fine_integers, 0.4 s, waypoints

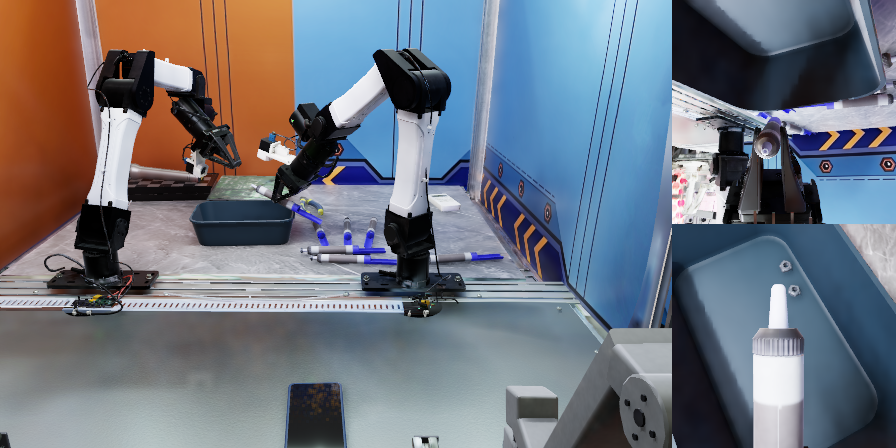R 256 -17 113, 25 61 -75, 92 -40 -1, 18. L 319 100 180, -29 -69 -67, 92 -39 1, 24. Camera -976 -165 491, 94 1 -34, 1 -100 0
25630,-1748,11334,-21933,-14369,-8120,1841,31950,9964,18034,20993,13899,-9301,2358

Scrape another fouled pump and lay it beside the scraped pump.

25986,-1564,11523,-21879,-14357,-8344,0,31708,10667,19087,21388,14022,-9294,0
